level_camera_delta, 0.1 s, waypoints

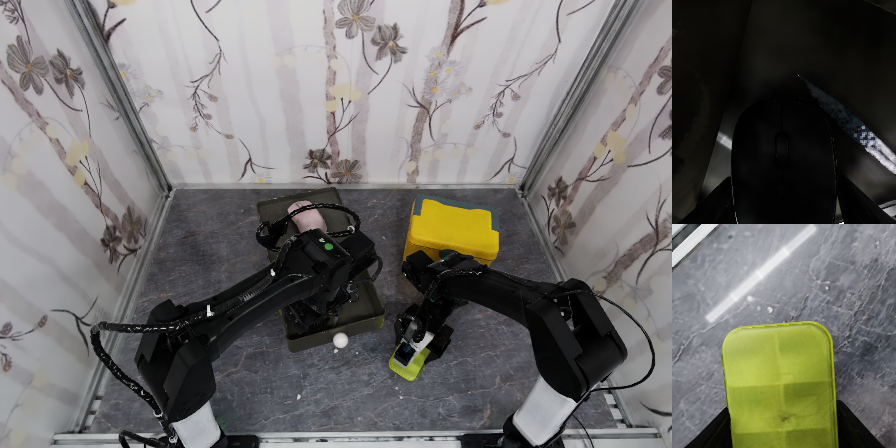R 183 840 320, -23 93 -29, -77 1 63, 67. L -39 720 353, -15 98 14, 79 3 62, 70. Camera 886, 1 78 63, 100 -1 0

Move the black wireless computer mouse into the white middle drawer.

R500501500500500499484 L500498499501500499477
